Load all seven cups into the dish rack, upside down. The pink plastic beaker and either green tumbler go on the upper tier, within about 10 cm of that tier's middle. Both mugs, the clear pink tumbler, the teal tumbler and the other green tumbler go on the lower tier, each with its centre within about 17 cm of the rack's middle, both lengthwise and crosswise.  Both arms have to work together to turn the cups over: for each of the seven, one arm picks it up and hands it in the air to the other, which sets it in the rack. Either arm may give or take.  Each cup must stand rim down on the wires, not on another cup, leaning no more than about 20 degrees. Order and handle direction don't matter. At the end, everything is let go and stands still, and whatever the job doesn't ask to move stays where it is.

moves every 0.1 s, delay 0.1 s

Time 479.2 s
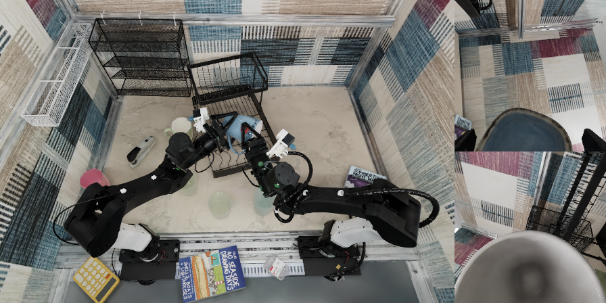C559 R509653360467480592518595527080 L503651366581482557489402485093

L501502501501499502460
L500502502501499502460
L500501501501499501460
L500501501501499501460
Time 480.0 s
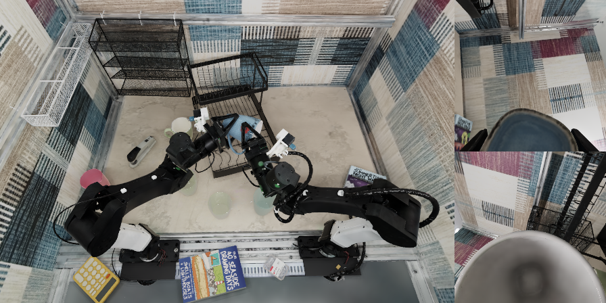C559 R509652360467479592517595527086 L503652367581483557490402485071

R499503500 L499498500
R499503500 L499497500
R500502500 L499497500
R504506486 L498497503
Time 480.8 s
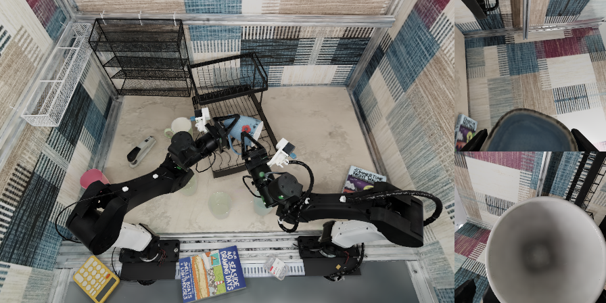C559 R508654350463478590514595528093 L504654368581486557492401486072

R522519471498500484500 L494486514508504508490
R518524483497498476500 L497484510512506512490
R510531490496496470500 L501487503513508515490
R503541496495494464500 L506495497513509517490
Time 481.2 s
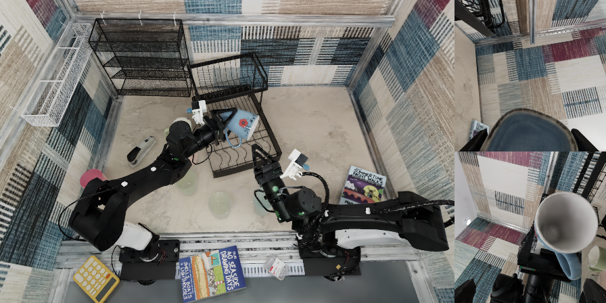C559 R515650340459478588513594530093 L501653374581492558502402482072

R498547497495491460500 L507501496512510518490
R498548498495490459460 L508504498512509518490
R500545498494490460460 L508506499512509518490
R502542496493489461461 L510508500513509517490
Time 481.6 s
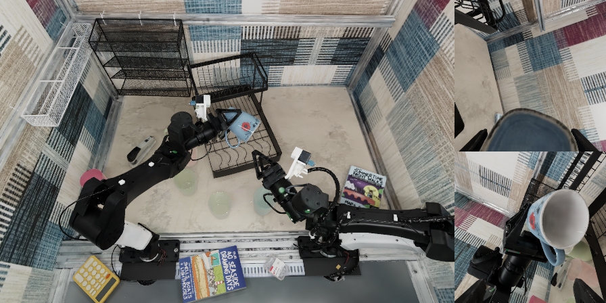C559 R516655338448492585534589530065 L503656375586503551519406473072

R504543496493489461482 L511510501514510517490
R508544495492490461490 L512512502514510517490
R510545494492490462500 L514513502514510517490
R513544493491490463500 L516514502515510516490
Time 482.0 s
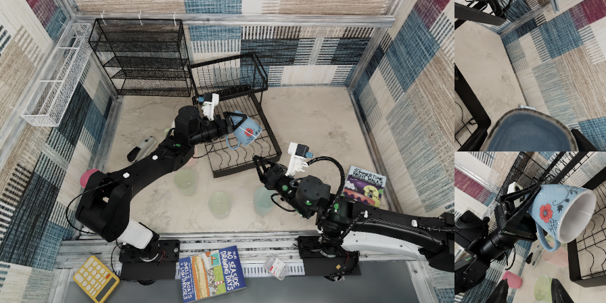C559 R517660337439514578556577530037 L507663377587517545537416461072

R516542493491491464500 L518515503516510515490
R518540492490491465500 L522517503517511514490
R519538491489491465500 L524518505517511514490
R522537491489491466500 L525518508518510513490
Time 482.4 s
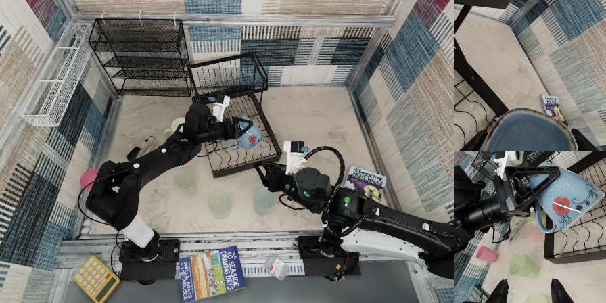C559 R519664335437532571569565532037 L512672378587527541546427450072

R522538490488491466500 L525516511519509512490
R524539489487490466500 L524515513520508511490
R525536488487490467500 L523513516521508511490
R526533488487490468500 L520509519521508511490
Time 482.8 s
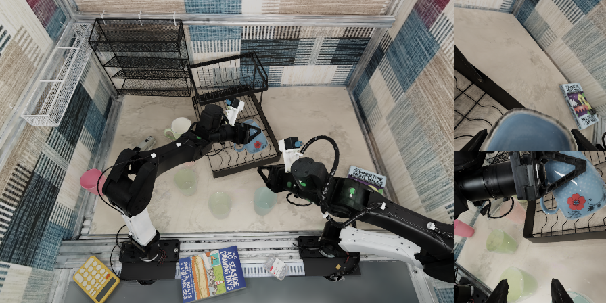C559 R523670334443557560582547533037 L520684382585536537552445435072

R526532486487490468500 L518505521522507510490
R526530486486490469500 L514501523522507510490
R526529487486490469500 L511498524522507510490
R527528488486490469500 L508495527521507510490
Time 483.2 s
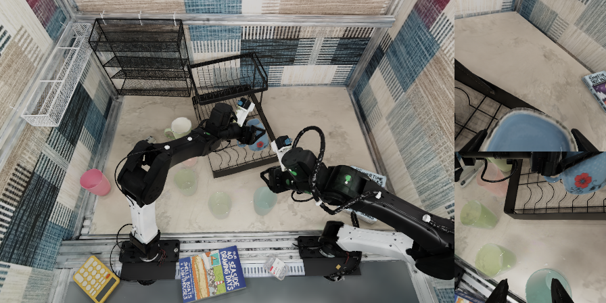C559 R525674332453574548587532537037 L524689388583540539553463424072

R527526487486490470500 L504493529521507510490
R526525487486490471500 L500495529520506510490
R525524488487491473500 L496497528517505509490
R525522489489493477500 L494499524514504507490
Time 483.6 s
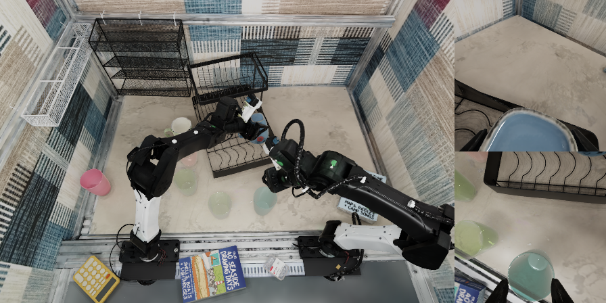C559 R527679331467588534589517543037 L526691396581543541551484416072

R524522490490494480500 L496500516510503504490
R523521491492496483500 L498500510508503502490
R520520493493497485500 L500498506506503500490
R519518493494497487500 L501497506505502498490
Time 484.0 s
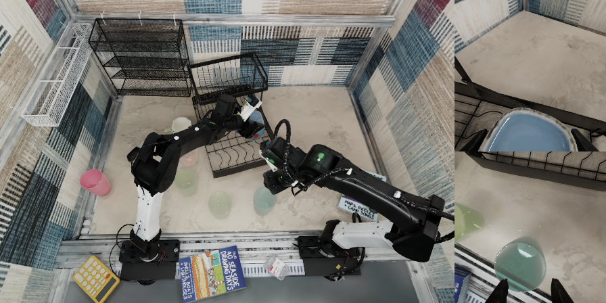C559 R529683329477594526588509547037 L525695401578546543550495414072

R519517494494498488500 L501495507504502497490
R519518494494498488500 L501495507504501497490
R519520493494498487500 L501494508505501497490
R519519493494498487500 L501492508505501496490
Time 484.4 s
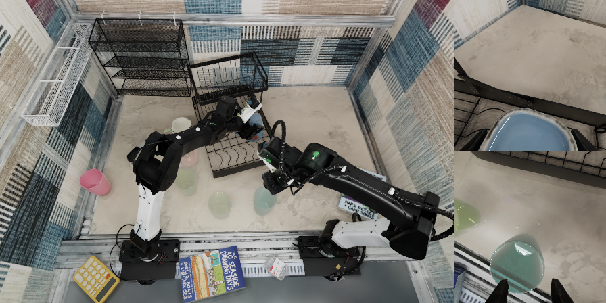C559 R529686329480595523586506550037 L524698401577548542550497413072

R520517493495499488500 L501489507505501495490
R520515493495500489500 L501487507505501495490
R520513492496500490500 L502486506504501495490
R520513492496501490500 L502487505504501495490
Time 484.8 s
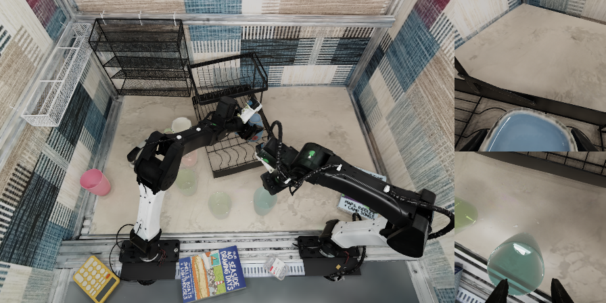C559 R529687329481596522586505551037 L524699402577548543549498413072

R520513493496501490500 L502487505504501495490
R519511494496501491500 L502487505504501495490
R514507496498501493500 L502488504503501496490
R509504498499500495500 L502491502502501496490
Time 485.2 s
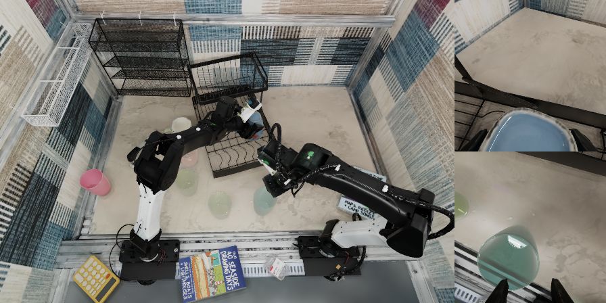C559 R532689328486597519586502551037 L524697403578545544550499413072

R505502499 L502494500501501497490
R502501500 L502496499
L501499499
hold
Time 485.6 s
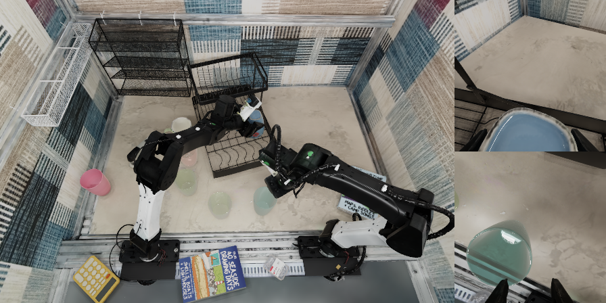C559 R534690327490598518586500551037 L525695403579542544549500413072

hold
hold
hold
hold
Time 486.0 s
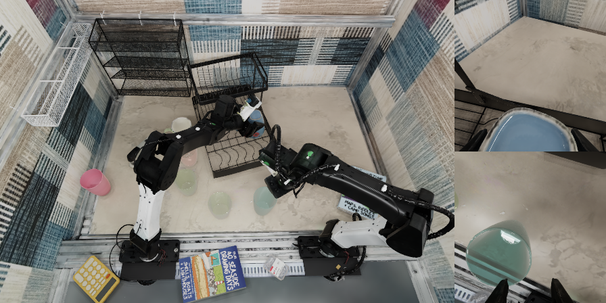C559 R534690327490598518586499551037 L525695403580542544549499413072

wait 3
R498511502 L503508504
R497522503 L507515509
R497530504 L508519509
R494528505 L507517508500500501490
R492522507502500504500 L505508506
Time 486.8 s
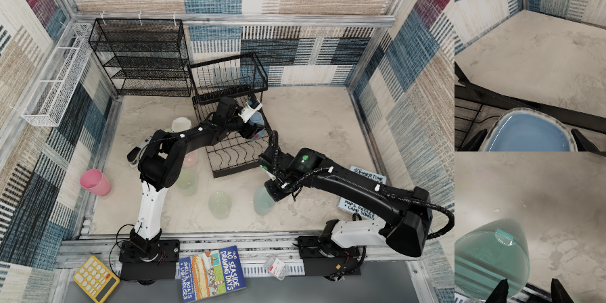C559 R535698327493598516586498551037 L526701404579544543549498413072

R491517507503500505500 L505499506503500499490
R491513506503500505500 L504497505503500499490
R492510505502500504500 L504498504
R493507504502500503500 L504499504
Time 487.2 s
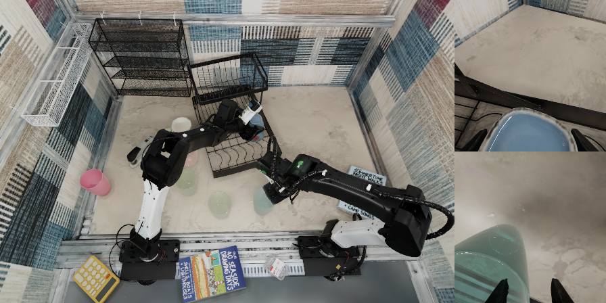C559 R535705327492598517586498551037 L526704405579544543548498413072

R494505503501500503500 L503500503
R495506502 L503501503
R496507502 L503502502
R496506502 L503503502
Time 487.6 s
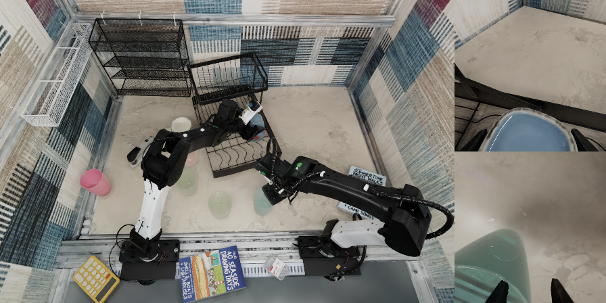C559 R534707328491598518586499551037 L527704405579543543548498413072

R496505502 L502503502
R496503502 L502503501
R496501501 L502503501
R497500501 L502503501
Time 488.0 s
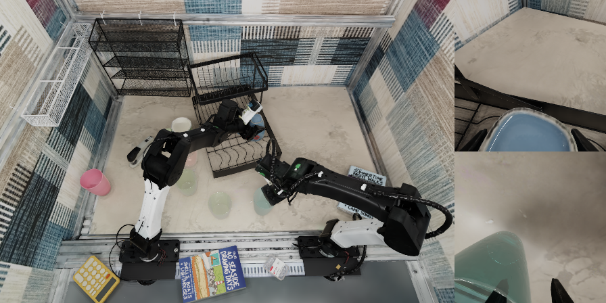C559 R534709328491598518586499551037 L527704406579543543548499413072

R497500500 L502503501
R498500500 L501503501
R498500500 L501503501
R498500500 L500503501
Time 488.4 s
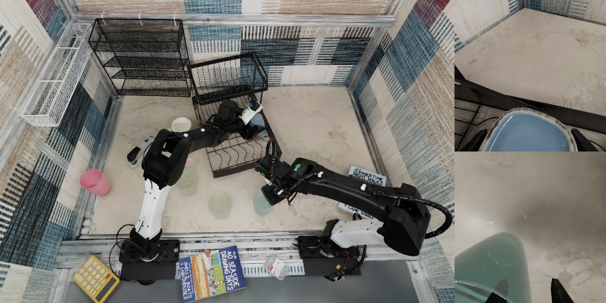C559 R533709328490598518586499551037 L527704406579542544548499413072

L500503500
L499503500
L499503499
L499503500
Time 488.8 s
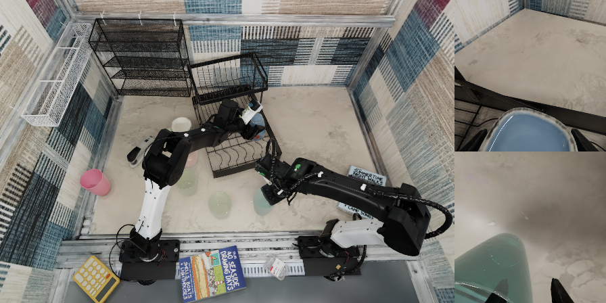C559 R533709328489598518586500551037 L527704406579542544548499413072

L499503499
L499503500
L499503500
R500499500500500500464 L499503499499500501519
R500499500500500500464 L499502499499500501519
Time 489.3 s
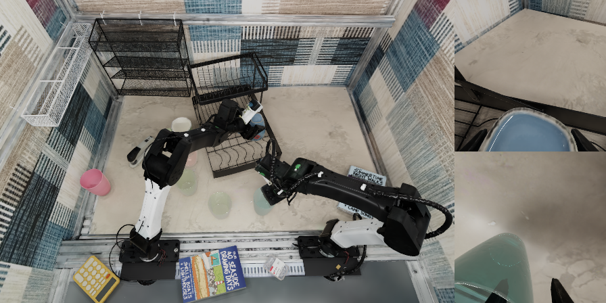C559 R533709328489598518586500551027 L527704406579542544549499413072

R500499500500500500485 L499503499499500501518
R500499500501500500495 L499504498
R500499500501500500495 L499505498
R500499501501500500494 L499505498
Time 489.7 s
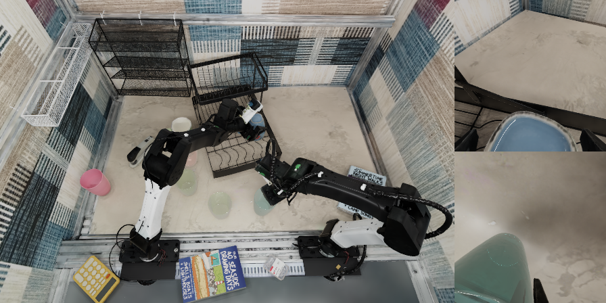C559 R533709328489598518586500551006 L527703407579542544549500413090

R501490501 L491496493498499500500
R501481501 L484486489498499499500
R500465502502501503494 L474474477494497494500
R497451504504501507494 L465456470492494488500
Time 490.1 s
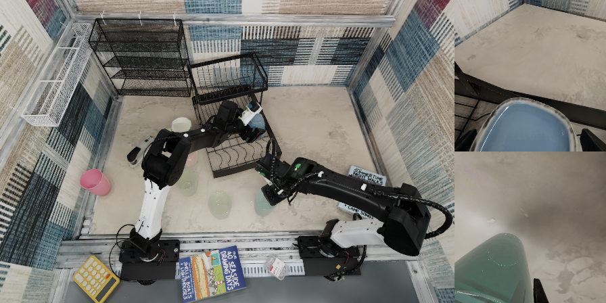C559 R533707328490598517586500551006 L525706404578545543549498413090

R495447506507501513494 L466445467491492482500
R496451506508500516494 L472443468490492478500
R498467503505500512494 L484456477493494481500
R494474504505499513494 L485466475490494482500
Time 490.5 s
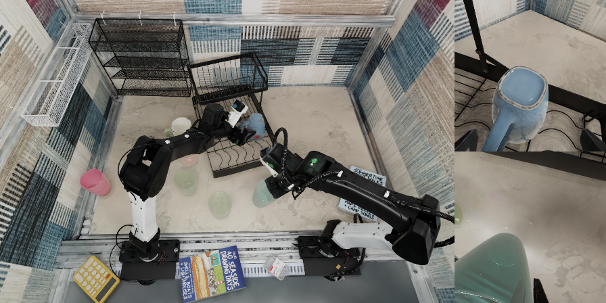C559 R533694330479595525587506549006 L514695395579541546556483419090

R490476507506499516494 L483469472488494481500
R489478508506499515494 L484473474490495484500
R486479511508498517494 L484464474491494482500
R483483512509498518494 L483460472491494481500
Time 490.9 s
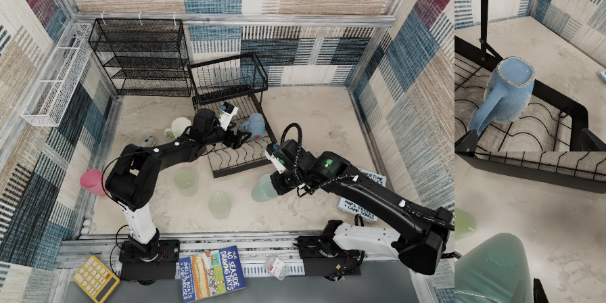C559 R533688332470591529586513549006 L509691388581536547558466426090

R484487511508498516494 L485468474492495483500
R481484514509498518494 L483466472491495482500
R478480517510498520494 L482467470489494481500
R479481516509498518494 L483473472490495484500
